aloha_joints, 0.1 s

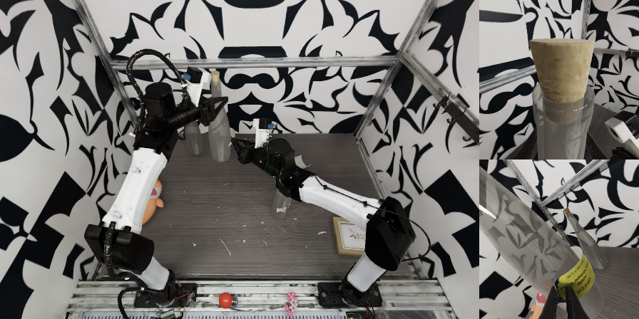R joints 43 97 75 20 -3 36, 396 70 337, 70 71 -3, 58 -59 -57, 7. L joints -9 91 103 -11 39 1, 433 113 481, 64 -77 -2, -77 -64 0, 32. Camera -129 54 887, 63 0 -78, 0 -100 -1
[-0.165, 1.595, 1.789, -0.191, 0.682, 0.012, 0.36, 0.749, 1.686, 1.310, 0.344, -0.058, 0.620, 0.08]

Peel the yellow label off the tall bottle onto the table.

[-0.165, 1.594, 1.790, -0.194, 0.699, 0.000, 0.00, 0.636, 1.678, 1.287, 0.377, -0.419, 0.613, 0.00]
